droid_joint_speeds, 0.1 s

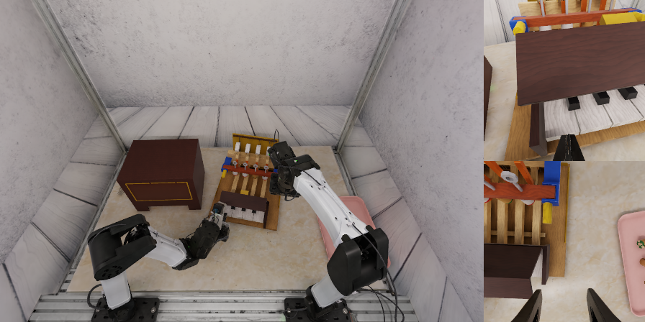R joints 21 88 86 -67 10 27, 334 -213 210, 37 -6 -93, -15 -99 0, 45. L joints -57 106 34 48 -32 -14, 305 3 73, 86 -35 -36, -38 -92 -1, 0. Camera -129 -73 881, 67 1 -74, 0 -100 -1

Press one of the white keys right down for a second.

[0.02, 0.01, 0.01, 0.02, -0.01, 0.01, 0.51, 0.14, 0.31, 0.16, 0.21, 0.10, 0.09, 1.00]
